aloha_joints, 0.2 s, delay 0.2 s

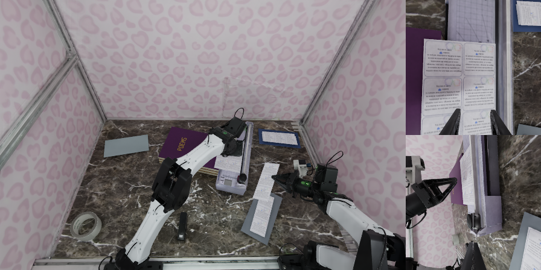R joints -13 66 25 -2 -53 46, 291 -231 141, 60 69 -42, -18 -40 -90, 1. L joints -42 138 127 -48 -1 -28, 445 -88 114, 39 -33 -86, -28 -93 23, 36. Camera -112 101 889, 65 -5 -76, -5 -100 3
[-0.736, 2.403, 2.220, -0.843, -0.023, -0.488, 0.38, -0.228, 1.152, 0.445, -0.037, -0.921, 0.802, 0.01]

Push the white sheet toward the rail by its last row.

[-0.692, 2.436, 2.235, -0.887, -0.219, -0.345, 0.39, -0.062, 0.932, 0.314, -0.352, -0.616, 0.677, 0.00]
